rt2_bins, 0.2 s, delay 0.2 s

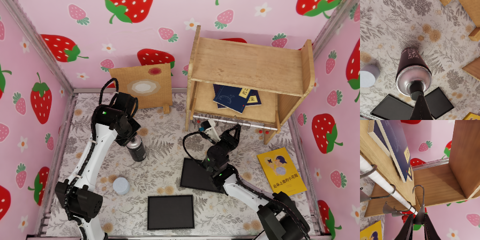R 401 -218 263, 78 -62 1, -14 -17 98, 17. L 395 191 218, 20 -6 -98, 71 -68 18, 0. Camera 0 0 1085, 47 0 -88, -1 -100 0

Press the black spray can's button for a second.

0 128 128 128 128 128 128 255 128 128 128 128 128 128 255
